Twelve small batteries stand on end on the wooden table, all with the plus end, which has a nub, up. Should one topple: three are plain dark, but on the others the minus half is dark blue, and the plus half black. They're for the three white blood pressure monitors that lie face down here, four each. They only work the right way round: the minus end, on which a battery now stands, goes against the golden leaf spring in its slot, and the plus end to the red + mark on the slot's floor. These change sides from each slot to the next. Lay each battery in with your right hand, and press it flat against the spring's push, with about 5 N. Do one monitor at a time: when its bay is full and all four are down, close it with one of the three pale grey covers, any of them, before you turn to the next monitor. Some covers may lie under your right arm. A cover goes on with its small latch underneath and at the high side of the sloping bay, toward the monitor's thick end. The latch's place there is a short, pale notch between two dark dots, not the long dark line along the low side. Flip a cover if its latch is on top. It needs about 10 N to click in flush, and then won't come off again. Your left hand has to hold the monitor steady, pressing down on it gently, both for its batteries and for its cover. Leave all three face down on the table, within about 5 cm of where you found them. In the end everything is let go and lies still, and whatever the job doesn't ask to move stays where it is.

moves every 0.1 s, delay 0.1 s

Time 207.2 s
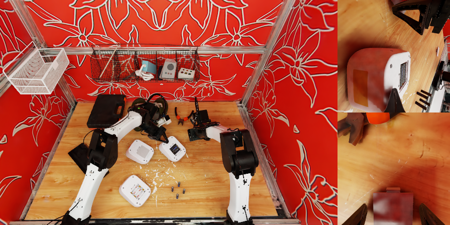C548 R538717399490588546597499523071 L497704379568569476553431450000

L491521501500499508500
L491521501500499508500
L491521501500499508500
L491521501500499508500
R500500500500500500460 L491521501500499508500
R500500500500500500460 L491521501500499508500
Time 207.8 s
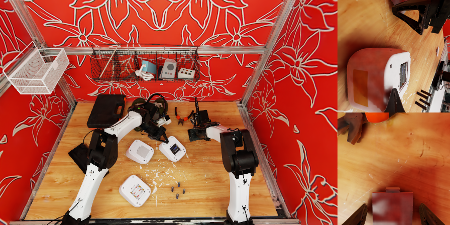C548 R538717399490589545597499522062 L497704379568569476553431450000

R500500500500500500460 L491521501500499508500
R500500500500500500460 L491521501500499508500
R500500500500500500460 L491521501500499508500
R500500500500500500460 L491521501500499508500
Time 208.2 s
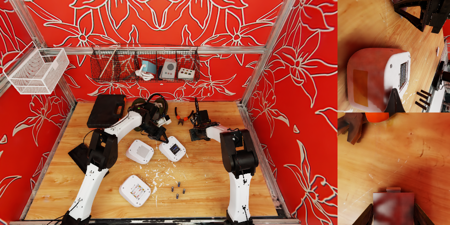C548 R538717399490589545597499522053 L497704379568569476553431450000

R500490500 L491521501500499508500
R500480500 L491521501500499508500
R496470497503496502490 L491521501500499508500
R493461495507491503490 L491521501500499508500
R484456487511487505490 L491521501500499508500
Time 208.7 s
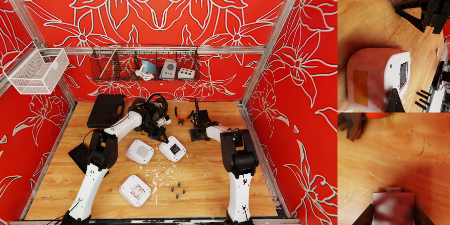C548 R538717398490589544597500523053 L497704379568569476553431450000

R476455480513484506490 L491521501500499508500
R469460476514483506490 L491521501500499508500
R464466476515482506490 L491521501500499508500
R458470474515481506490 L491521501500499508500
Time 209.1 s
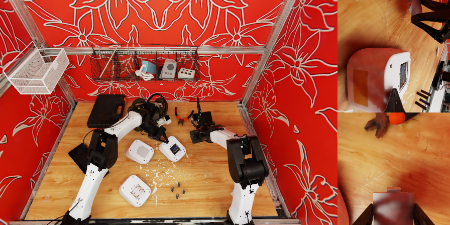C548 R535709390482586548594501533053 L497704379568569476553431450000

R457471474516480507490 L491521501500499508500
R459470476517481507490 L491521501500499508500
R460470477518481508490 L491521501500499508500
R459470477518482508490 L491521501500499508500
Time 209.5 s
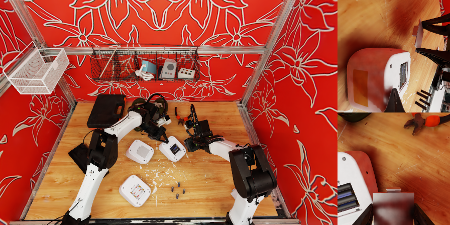C548 R525706380470580551588502548053 L497704379568569476553431450000

R460472478517482508490 L491521501500499508500
R468473486515486507490 L491521501500499508500
R472476490514487506490 L491521501500499508500
R474479492514488506490 L491521501500499508500
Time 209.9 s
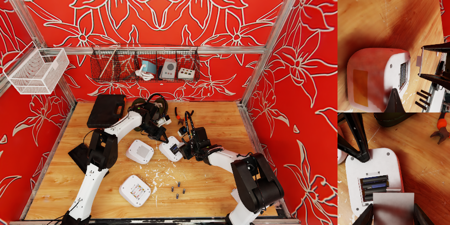C548 R516704372459574554580501560053 L497704379568569476553431450000

R475482490513487506490 L491521501500499508500
R479482492511489505490 L491521501500499508500
R483483499509492504490 L491521501500499508500
R485485503507494504490 L491521501500499508500
